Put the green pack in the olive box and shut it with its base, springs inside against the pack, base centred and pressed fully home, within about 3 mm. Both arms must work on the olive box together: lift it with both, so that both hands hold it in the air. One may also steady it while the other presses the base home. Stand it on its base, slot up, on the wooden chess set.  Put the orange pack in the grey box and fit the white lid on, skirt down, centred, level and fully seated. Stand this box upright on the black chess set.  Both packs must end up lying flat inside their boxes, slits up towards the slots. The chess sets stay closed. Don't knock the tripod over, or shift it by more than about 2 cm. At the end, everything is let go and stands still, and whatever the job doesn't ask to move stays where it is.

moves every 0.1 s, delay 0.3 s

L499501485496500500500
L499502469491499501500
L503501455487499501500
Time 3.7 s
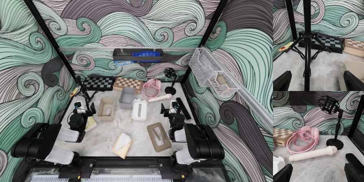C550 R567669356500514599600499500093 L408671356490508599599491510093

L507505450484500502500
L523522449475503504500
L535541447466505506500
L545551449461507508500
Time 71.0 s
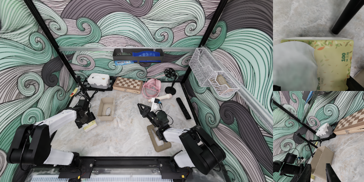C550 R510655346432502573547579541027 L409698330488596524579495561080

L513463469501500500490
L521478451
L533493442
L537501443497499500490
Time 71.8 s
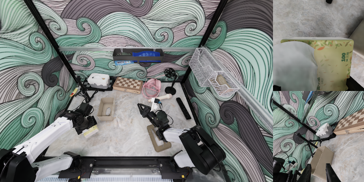C550 R510655346432502573547579541027 L423686313491597524583494556079

L563499493502497501490
L565496496504497500490
L566496496505498499490
L567497495504499499490
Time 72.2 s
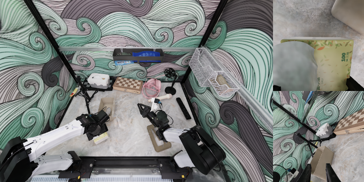C550 R510655346432502573547579541027 L444689306491597521586497550080

L562499496504500499490
L558500498504500499490
L536509500504500499490
L519516501503499499490
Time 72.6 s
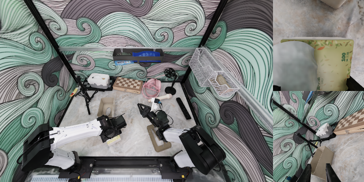C550 R510655346432502573547579541027 L466691304493597523588496547080

L503518501502499501490
L497518499502500503490
L496511499502500503490
L497504500
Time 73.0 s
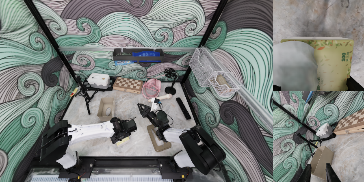C550 R510655346432502573547579541027 L476696303495597524588493546080

L497502500501500502515
L497502500501500502515
L497502499501500502513
L496502498
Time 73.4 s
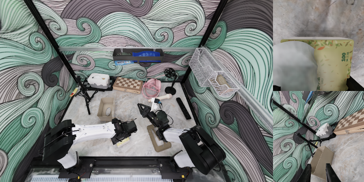C550 R510655346432502573547579541027 L476698303494597525588494547080

L495502499
L496501499
L497500498
L498500498
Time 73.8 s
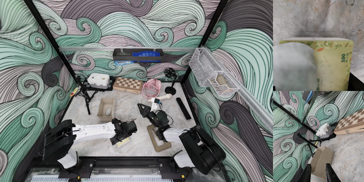C550 R510655346432502573547579541027 L475698304493596525588494547092

L499500498
L498500499
L498500499
hold
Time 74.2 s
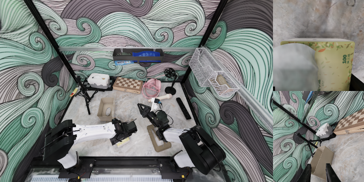C550 R510655346432502573547579541027 L475698303493596526588494547092

hold
hold
hold
L497481498499502501500
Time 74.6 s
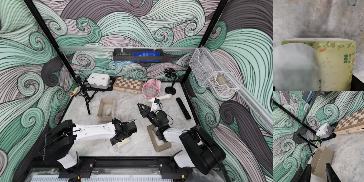C550 R510655346432502573547579541027 L475698303492596526588494547092

L494463497498503503500
R500506501498500498500 L488447506501510499500
R500513501496500496500 L485436516505517493500
R493526489489498484540 L470434525508525489500
R485539477483495472540 L459437532510530489500
R477541464480492462540 L457449537510531492500
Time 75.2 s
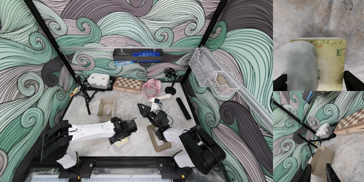C550 R510655346432503573547579540027 L472688304493596526591495541092

R473542459479490455526 L465459540509532493500
R474549458477490451518 L479474549505528497460
R479556456475491447505 L490483557503525499460
R484558454475491446500 L505492568501520502460
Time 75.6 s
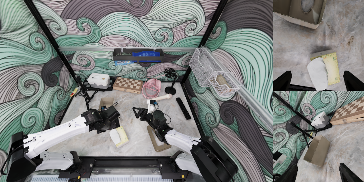C550 R500659336429532563564567538089 L454670318509593535596483521084

R487557453476491445500 L514499577500515504481
R490555452477491445500 L519505576499512505490
R492550451478491445500 L517506573499509505500
R493542455481491450500 L513501557501506503500
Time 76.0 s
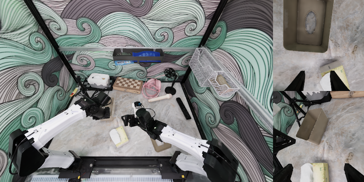C550 R487667324441566546581546537092 L451670336507595530599490510035

R495535460483492455500 L510496544502504501500
R500527470488495465500 L505492525503503500500
R503520479491497473500 L503491516504502499500
R511514487495500481500 L501491510504502498500
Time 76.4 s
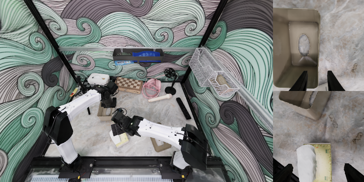C550 R474678311471592525588516544092 L456675355502597525600496505035

R514510493497501487500 L501491510504502498500
R515508496499502490500 L502491511504501498500
R512507497499502492500 L502491511505501497500
R510506498500502493500 L503492510504501497500
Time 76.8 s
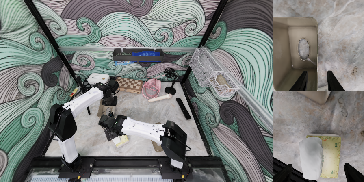C550 R472681307486597517588505547092 L457675356501597524600498503035

R509506498500501493500 L503495507503501498500
R507506499500501494500 L503495505503501498500
R504504499500500496500 L504497504
R502502500 L503498502
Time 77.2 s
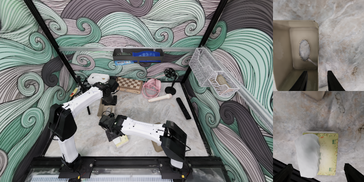C550 R474682306490598517589501546092 L456674357502597526600497503035

L502498501
hold
hold
hold
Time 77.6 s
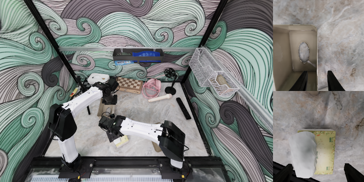C550 R475683306493598517589498546092 L457673359503596528600496502035

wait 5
R494514502501501502500 L501512503501500499500
R489527503502501504500 L501524506503500498500
R492538503501501503500 L500535505
R498544501 L499539502501500500500
R501536501500501500500 L499531503501500500500
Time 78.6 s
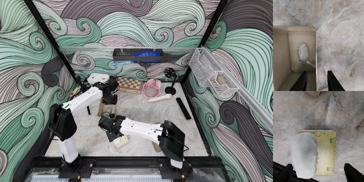C550 R473686306491598518589500546092 L457677359504596528600495502035

R501528501 L499526502500500500500
R500517501 L498520501
R501510500 L498517500
R502506500 L497514499
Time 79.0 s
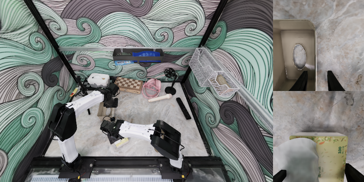C550 R474697306492598518589499546092 L457685359505595529600494502035

R503505500 L497514498497499502500
R504506499499501499460 L496514497497499502500
R504505499499501499460 L496514497497499502500
R504505499499501499460 L496514497497499502500
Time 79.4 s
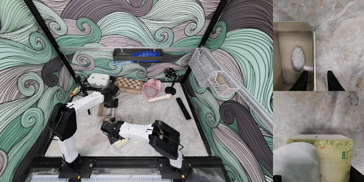C550 R473698307491598518589500546092 L458685360506595531600493502035

R504505499499501499460 L497511498497499502500
R504505499499501499460 L498505499
R504504499 L499501500500500500466
R504504499 L499498500501500500466
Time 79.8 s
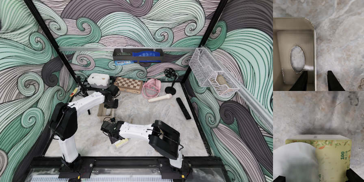C550 R473698307491598518589500546079 L457688359504596528600495502035

R504504499 L499498500501500500486
R504504499 L500498500
R504504499 L500498500
R504504499 L500498500
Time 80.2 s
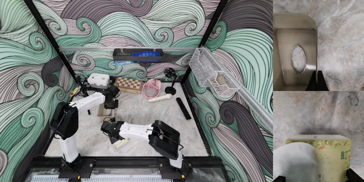C550 R473698307491598519589500546079 L457689359504596528600496502002

R504504499
R504504499
R504504499
R504504499
R504504499
R504504499
R504504499
R504504499
R504504499
R504504498
R504504498
R504504498
R504504499
R504504498
R504504498
R504504498
R504504498
R506488498498501498490
R509473496498501497490
R521464495498502498490
R530456494499503500490
R545456492500505503490
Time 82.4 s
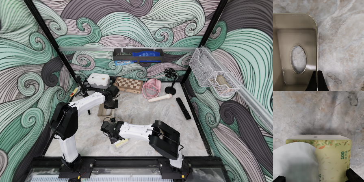C550 R474698306492598519589499545079 L457689359504596528600495502002

R558461490501506504490
R568469490500507502490
R569474490500507501490
R566475490500506502490
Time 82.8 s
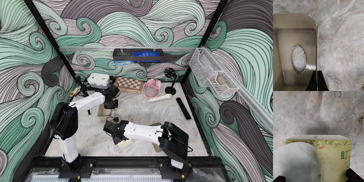C550 R489688302494598518591498541079 L457689359504596528600495502002

R566476489500506502490
R563477489500505502490
R558479488500504502490
R543483490500502501490
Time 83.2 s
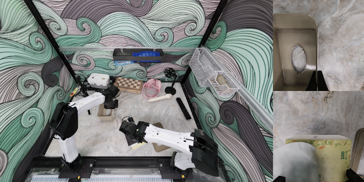C550 R508684299495598519594498534079 L456689359504596528600495502002

R531487492500501501490
R517491495
R509494497
R504493498
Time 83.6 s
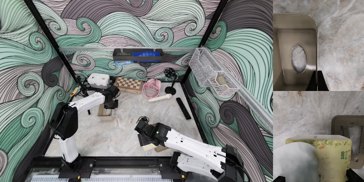C550 R523679297494598521596500528079 L456689359504596528600496502002

R501493498
R501493498
R501493498
R501493499
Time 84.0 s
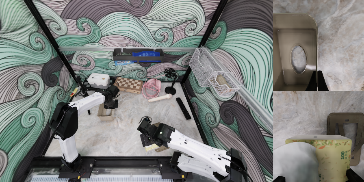C550 R525679297495598520596499528079 L456689359504596528600496502002

R500494500
R499495501
R497496501
R497496502
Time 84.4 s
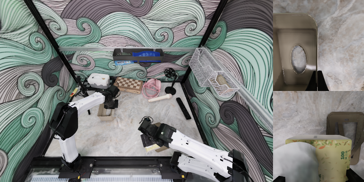C550 R526678296494598520596500529079 L456689359504596528600496502002

R497497502
R498498501
hold
hold
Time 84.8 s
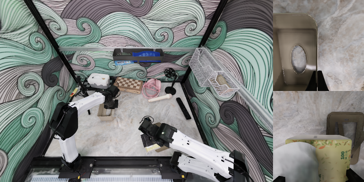C550 R526678296494598520596500529079 L456689359504596528600496502002

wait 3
R511500507500498500490
R522500514499495500490
R533500521500495500490
R537501520500493499490
R537505518499493498490
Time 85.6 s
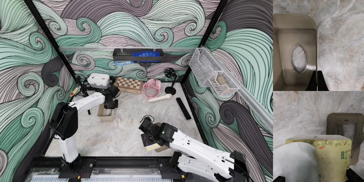C550 R528677299493598520596501528079 L456689359504596528600496502002

R536509517498493498490
R527518513498494498490
R517526510499494499490
R505536504499494500490
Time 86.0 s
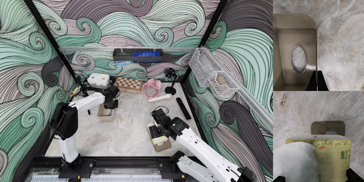C550 R543675309494597523597501524079 L456689359504596528600496502002

R499542503500495501490
R498540502500497501490
R497534502
R498528502500499502490
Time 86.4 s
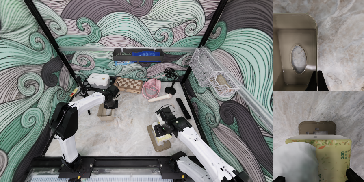C550 R547683310494598521596500527079 L456689359504596528600496502002

R498525500499499501490
R499519499
R499513499
R499508499500499501514
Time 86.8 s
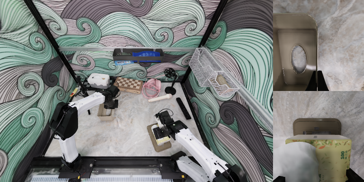C550 R547691309494598520596500528079 L456688359504596528600496502002

R499508498499499501514
R500508497499499501512
R500509495
R501508494
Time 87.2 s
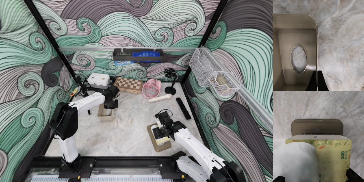C550 R546693310494597521596500528091 L456688359504596528600496502002

R500505496
R500502499
hold
hold
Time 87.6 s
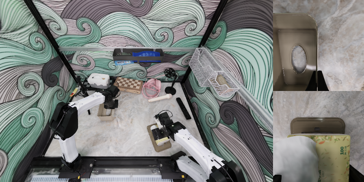C550 R546695309493598520596501529092 L456688359504596528600496502002

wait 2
R501485495498499499500 L498483496498500501500
R501468492496499499500 L496465492496500502500
R497454503498498506500 L501447494498500498500
R492446516501497514500 L504439494499501495500
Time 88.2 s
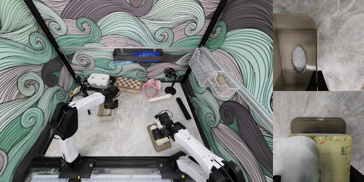C550 R546695309493598520596501529092 L457688359504596528600495502002

R489453531501498526500 L514443484502503481500
R484460540500497536500 L522448476505504468500
R472463539500497544500 L527453467506506458500
R459460534502497549500 L533455468508506453500
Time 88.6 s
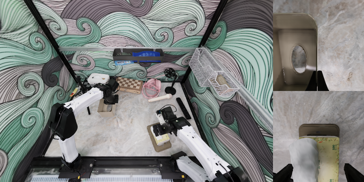C550 R546680315483596522596511527092 L461672362512594532599487501002

R451452531506497552470 L539457473510507450500
R450446533507498554470 L542457476511507448500
R454443537507500555483 L542456477513508446500
R456440539507500555500 L540451478515508444500
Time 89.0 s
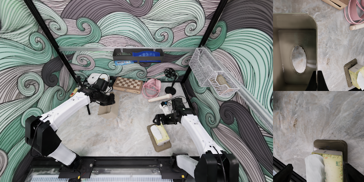C550 R540673326446582520584549523079 L466661350549579536586449496002

R456440530507499554500 L538449476518508443500
R456440521507498553500 L536446474520509442500
R454445505506497547500 L533450472519508445500
R449447494506497545500 L531453468519509446500
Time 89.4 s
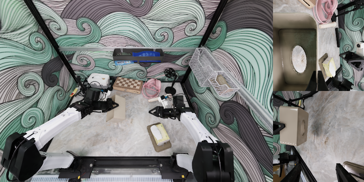C550 R529662337415545527551583522062 L475657341580545540552415490002

R452460487504497537500 L528468468514508456500
R454471481501496532500 L523484471509507465500
R464473482502497525500 L515486476507506474500
R476471487503499520500 L507478486507503482500
